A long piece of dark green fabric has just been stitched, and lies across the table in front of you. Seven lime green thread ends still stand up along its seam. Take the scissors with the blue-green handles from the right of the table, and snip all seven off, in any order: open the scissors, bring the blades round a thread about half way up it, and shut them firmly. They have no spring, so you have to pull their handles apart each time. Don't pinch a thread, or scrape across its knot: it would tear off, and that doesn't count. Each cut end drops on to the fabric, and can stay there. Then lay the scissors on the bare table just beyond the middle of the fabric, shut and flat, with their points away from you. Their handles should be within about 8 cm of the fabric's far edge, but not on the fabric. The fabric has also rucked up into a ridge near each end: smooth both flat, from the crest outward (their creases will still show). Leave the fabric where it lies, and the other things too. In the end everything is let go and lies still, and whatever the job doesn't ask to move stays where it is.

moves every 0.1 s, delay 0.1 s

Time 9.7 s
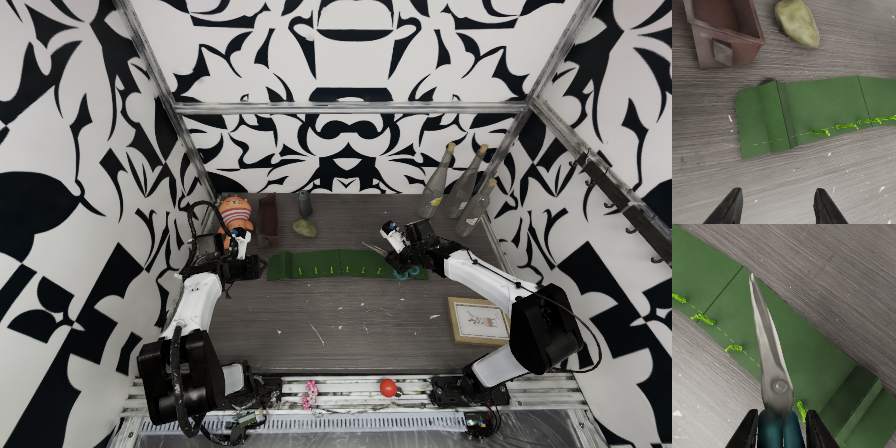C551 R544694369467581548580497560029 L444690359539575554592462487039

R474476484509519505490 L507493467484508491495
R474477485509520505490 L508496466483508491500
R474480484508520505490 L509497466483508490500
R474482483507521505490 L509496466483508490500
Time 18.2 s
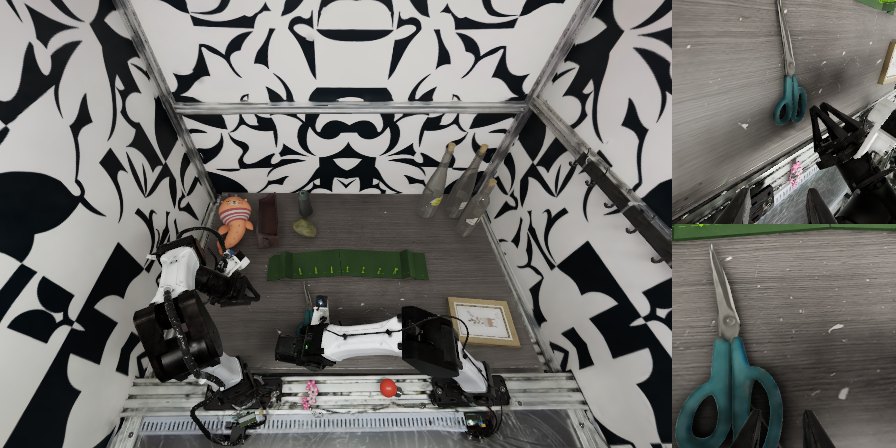C551 R493716323503577564600500495025 L446687330566575498575434500034

R497519500
R498521500
R499521500
R500522500
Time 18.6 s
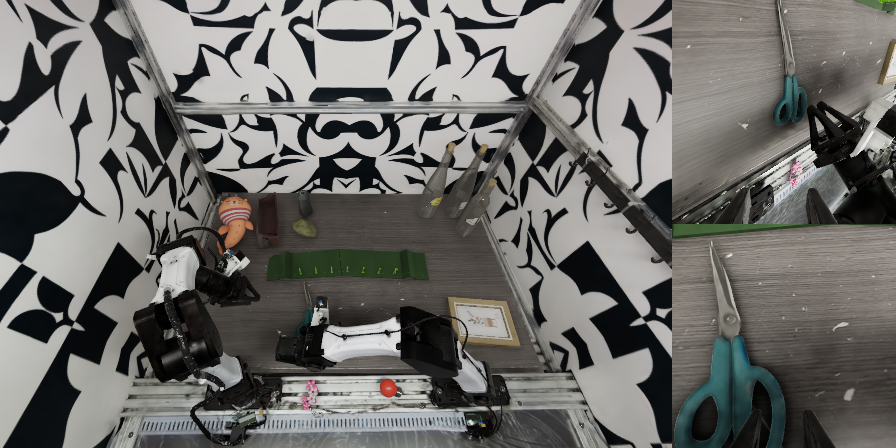C551 R493717323503577564600501495025 L446687330566575498575434500034

R499522500
R499520500
R499517500
R499515500
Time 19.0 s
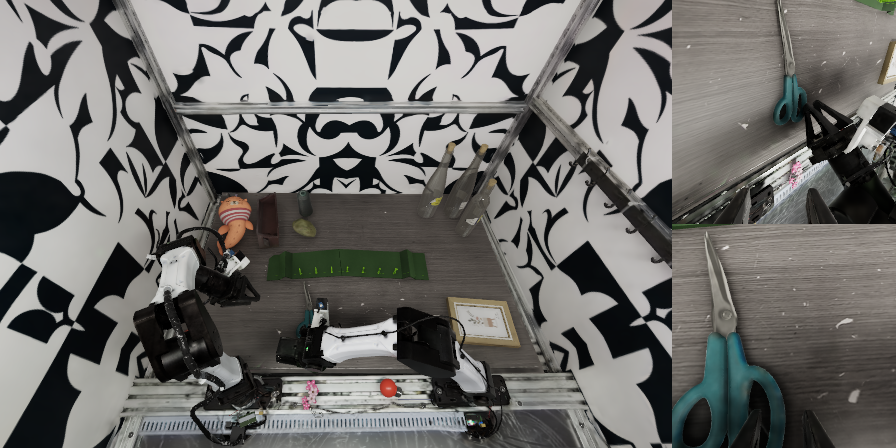C551 R493719324503577564600501495025 L446687330566575498575434500034

R500514500
R500514500
R500514500
R500512500
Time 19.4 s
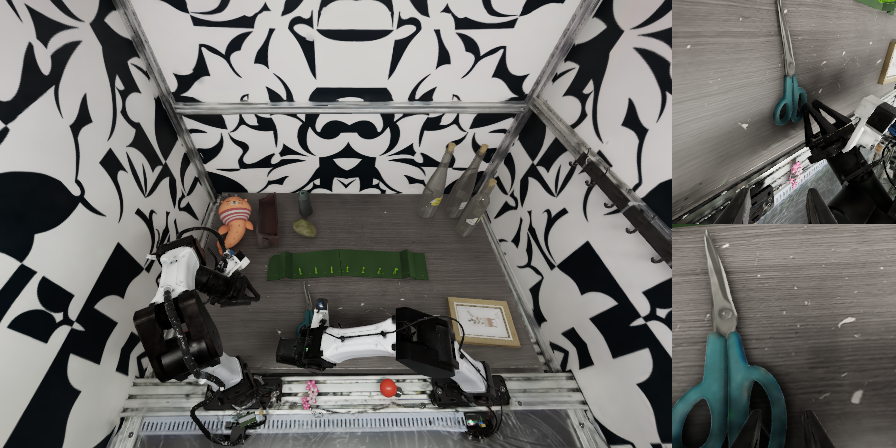C551 R493721324503577564600500495025 L446687330566575498575434500034

R500507500
hold
hold
hold
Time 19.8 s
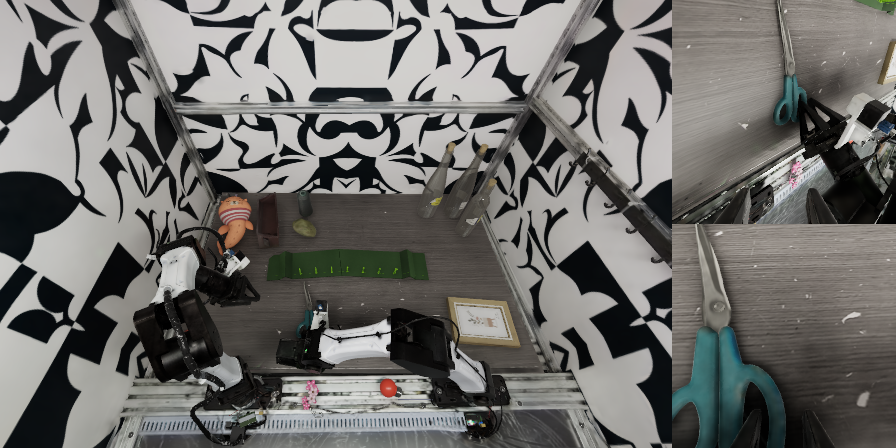C551 R493723324504577564600499495025 L446687330566575498575434500034

hold
R500500500500500500476
R500500500500500500476
R500500499499500499490
R501500499499500499490
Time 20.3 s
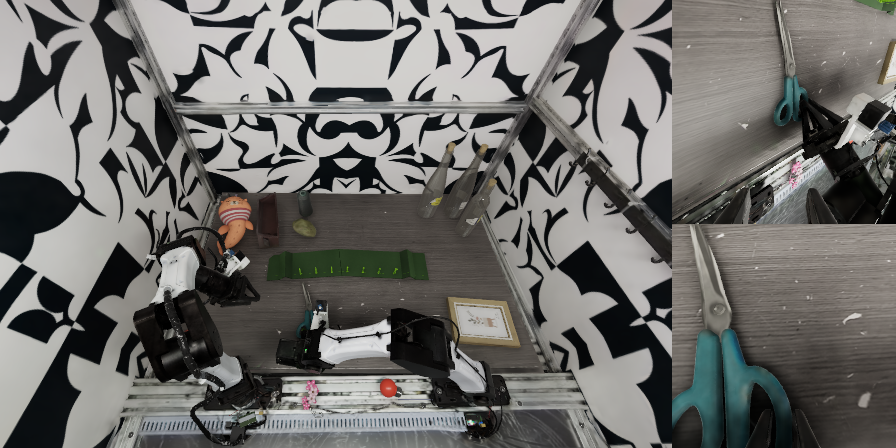C551 R493723324504577564600500495012 L446687330566575498575434500034

R500500499499500499490
hold
hold
R498491500500500502490
R495482500500500505490
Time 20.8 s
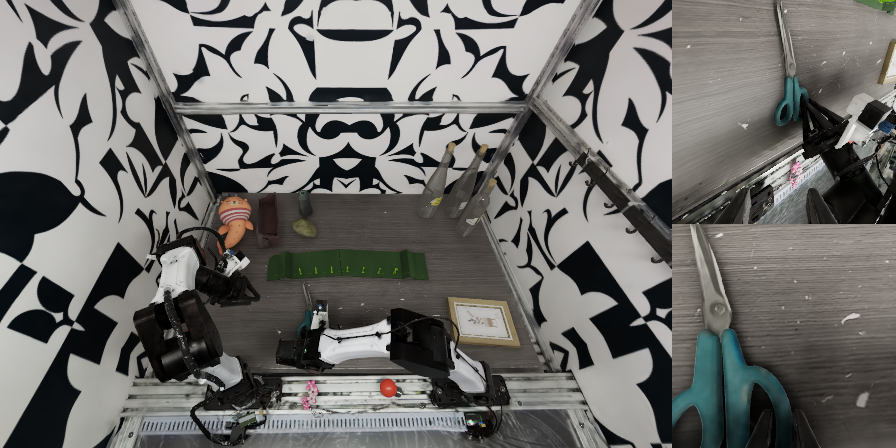C551 R493723324504577564600499495012 L446687330566575498575434500034

R493472501500500506490 L506506498
R492461502500500508490 L512511496
R491458504498500506490 L521519494
R491457507497500505490 L528521495503500501500
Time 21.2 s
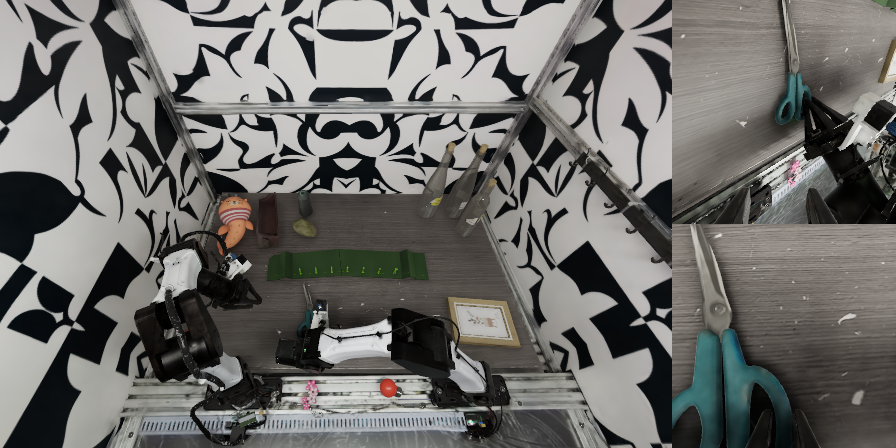C551 R493720323504578563600498495012 L449692328567574494574433504034

R492466508497499501490 L532522497505500502500
R498477509496499498490 L530522501506499501500
R501484508497500497490 L520515506506498501500
R502489506 L516513508506497501500
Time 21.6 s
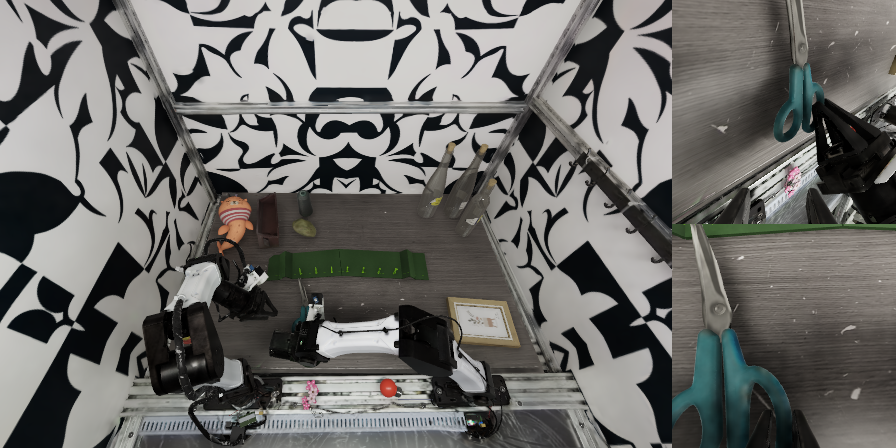C551 R490713325504580560600498495012 L460699323566575492575434502034

R501493504 L514510509506497501500
R501497504 L516510506506498500500
R500497504 L514508506505498500500
R498497504 L510505508505498500500
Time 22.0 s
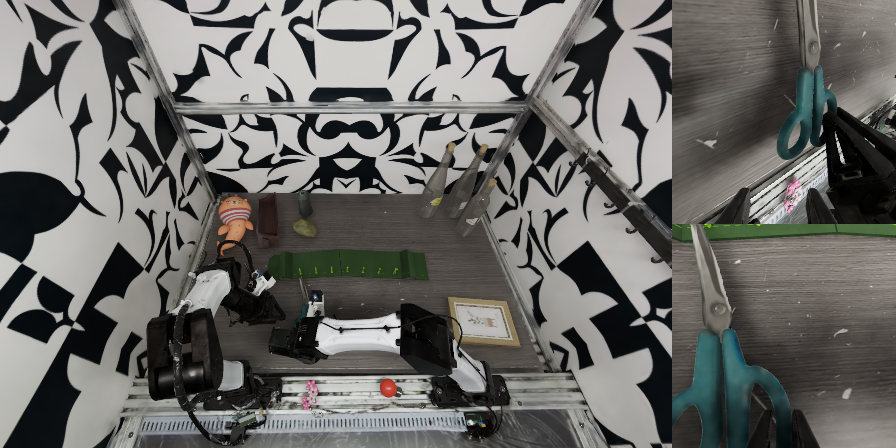C551 R491712325506580560600496496012 L464704322565575493576435503034

R498497504 L509503508506499500500
R498497503 L508502507506499500500
R498498502 L508502505505500500500
R498498501 L508502505505500499500
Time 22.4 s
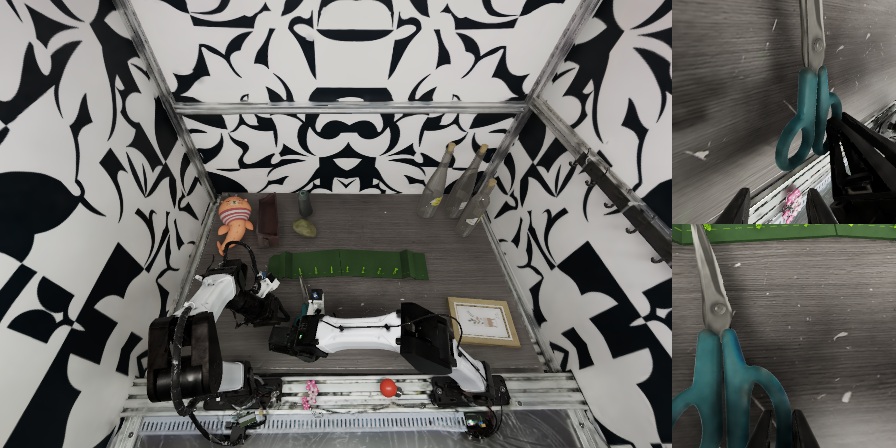C551 R491712325506580560600496495012 L466706322565576494576435503034

R498498500 L508502505505500499500
L508502505505500499500
L506499506505500500500
L504497507505500500500
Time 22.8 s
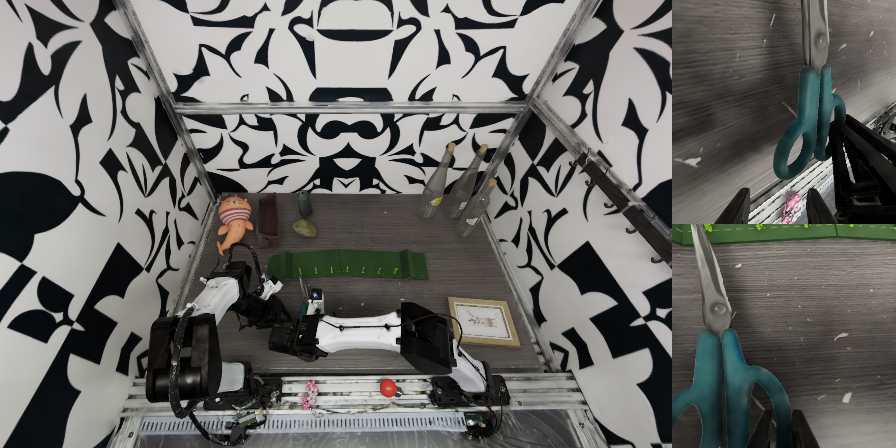C551 R491712325506580560600496496012 L468708322565576493576435503034

L502496507505500500500
L502496506505500499500
L502496506505500499500
L502496506505500499500
